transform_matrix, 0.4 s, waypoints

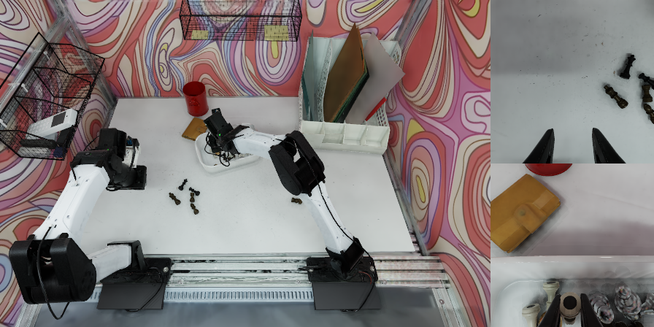R 466 71 47, 63 21 -75, 31 -95 0, 17. L 234 309 136, 33 0 -94, -1 -100 0, 38. Camera -196 -28 879, 56 1 -83, 0 -100 -1
right matrix: 0.711 0.311 0.631 0.466 0.230 -0.950 0.209 0.071 0.665 -0.003 -0.747 0.047; gripper: 0.017
left matrix: 0.943 -0.013 0.332 0.234 -0.012 -1.000 -0.004 0.309 0.332 0.000 -0.943 0.136; gripper: 0.038

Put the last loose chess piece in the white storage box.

right matrix: 0.721 0.318 0.616 0.462 0.247 -0.948 0.200 0.067 0.648 0.008 -0.762 0.059; gripper: 0.032
left gripper: 0.039
